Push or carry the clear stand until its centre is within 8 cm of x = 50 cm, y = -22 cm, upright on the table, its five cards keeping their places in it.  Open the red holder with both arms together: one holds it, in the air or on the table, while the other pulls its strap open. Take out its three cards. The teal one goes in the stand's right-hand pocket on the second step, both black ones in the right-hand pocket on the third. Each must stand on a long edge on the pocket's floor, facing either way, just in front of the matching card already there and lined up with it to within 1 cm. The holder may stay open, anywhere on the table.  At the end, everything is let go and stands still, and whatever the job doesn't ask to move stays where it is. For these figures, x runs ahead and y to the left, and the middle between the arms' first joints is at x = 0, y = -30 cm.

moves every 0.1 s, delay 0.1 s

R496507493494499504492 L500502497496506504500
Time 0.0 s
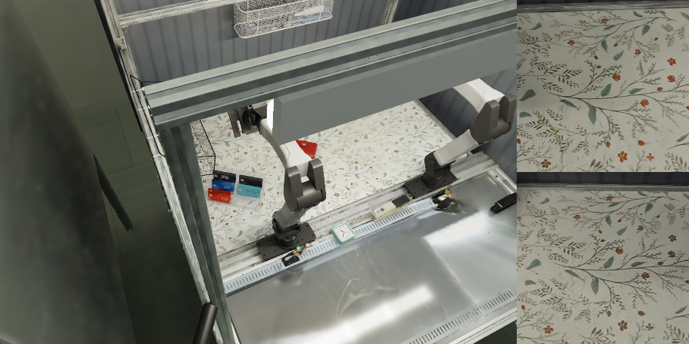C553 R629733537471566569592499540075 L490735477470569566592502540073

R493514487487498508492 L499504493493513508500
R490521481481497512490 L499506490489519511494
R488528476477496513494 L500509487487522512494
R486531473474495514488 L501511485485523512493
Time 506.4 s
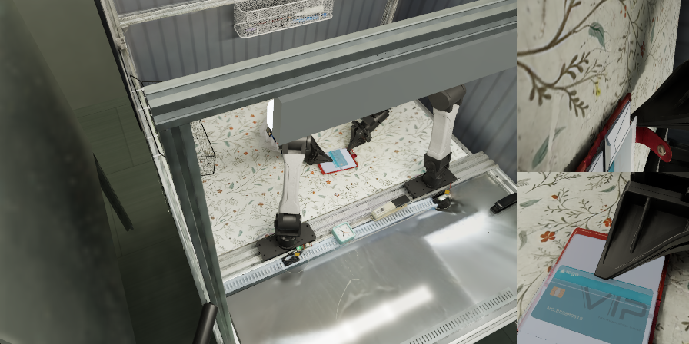C553 R590787498428549452444500583000 L574785485591538519536408512000

R507508503502501495500 L495500495496499500500
R507508503502501495500 L495500495496499500500
R507508503502501495500 L496500495496499500500
R507508503502501495500 L496500495496499500500
R507508503502501495500 L496500495496499500500
R507508503502501495500 L496500495496499500500
R507508503502501495500 L496500495496499500500
R507508503502501495500 L496500495496499500500
R507508503502501495500 L496500495496499500500
R507508503502501495500 L499500496496499500500
R507508503502501495500 L503500497496499500500
R507508503502501495500 L506500499496499500500
R507508503502501495500 L509500500496499500500
R507508503502501495500 L508500500496499500514
R507508503502501495500 L508500500497500500510
R507508503502501495500 L508500499498500500509
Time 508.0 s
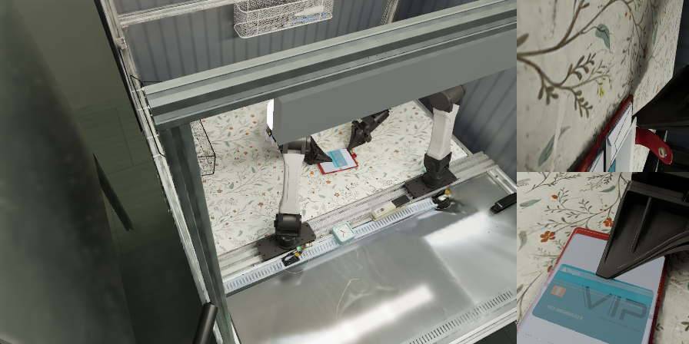C553 R590787498428549452444500583000 L574785485590538519536408515005

R507508503502501495500 L507504499
R507508503502501495500 L507504498
R507508503502501495500 L507504498
R507508503502501495500 L505504498
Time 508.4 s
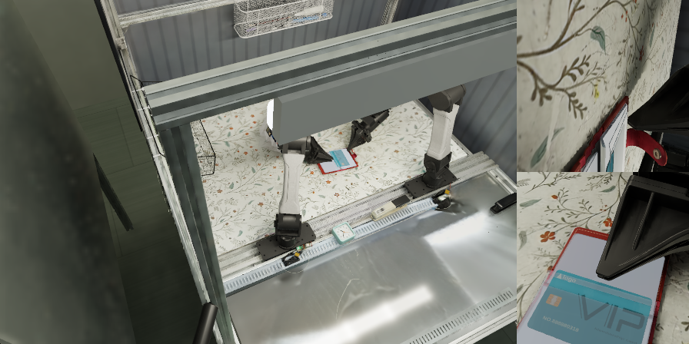C553 R590787498428549452444500583000 L574784485590538520535408517008

R507508503502501495500 L505504498
R507508503502501495500 L506495499502501501500
R507508503502501495500 L506486500505501501500
R507508503502501495500 L508484495504499501500
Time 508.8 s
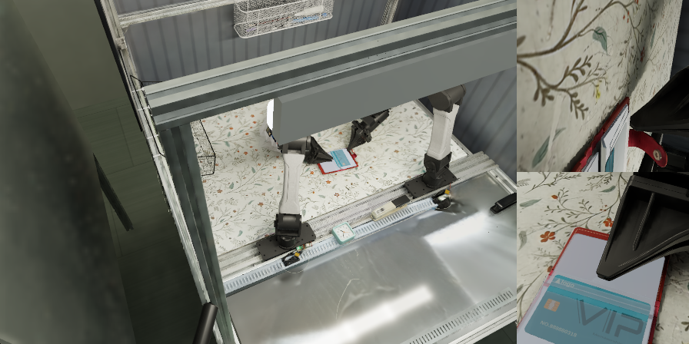C553 R590787498428549452444500583000 L574784486590539520536408517008

R507508503502501495500 L509483491503498501500
R507508503503501495500 L509481487501499499500
R507508503503501495500 L510479485498500496500
R507508503502501495500 L511479486498502494500
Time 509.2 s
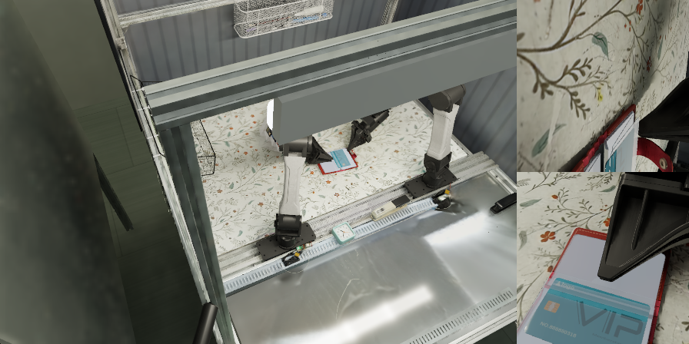C553 R590787498428549452444500583000 L574785485584546528543411516008

R507508503502501495500 L510479488501498494500
R507508503502501495500 L509480491504493495500
R507508503502501495500 L508480492506490496500
R507508503502501495500 L508481495507488497500
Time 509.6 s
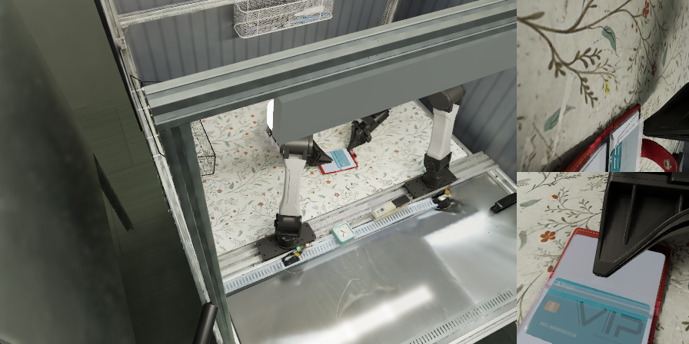C553 R590787498428549452444500583000 L574785484580547538544412518008

R507508503503501495500 L508481499508487498500
R507508503502501495500 L507482500509486498500
R507508503502501495500 L506482501509485498500
R507508503502501495500 L505483502510485498500
